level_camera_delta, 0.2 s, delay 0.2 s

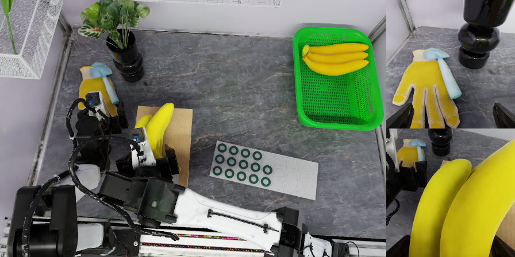R -111 698 187, -12 65 75, 98 -5 20, 91. L -269 809 365, -7 40 91, 100 0 7, 91. Camera 901, 0 94 34, 100 0 0

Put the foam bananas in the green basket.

R494493510499497505495
